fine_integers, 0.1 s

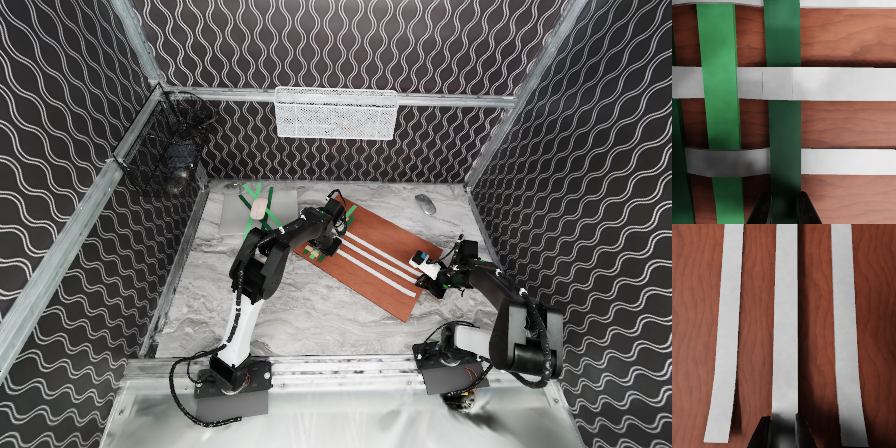R 217 -278 40, 34 44 -83, 76 -65 -3, 14. L 377 14 25, 18 -15 -97, -64 -76 0, 15. Camera -142 83 885, 59 -11 -80, -12 -99 4
21661,-27826,4020,-25280,-11461,-7461,1382,37718,1382,2493,28566,-10436,3378,1450

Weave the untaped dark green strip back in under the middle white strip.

22220,-27993,2993,-25191,-11651,-7801,942,37781,1232,2707,28463,-10505,3493,643
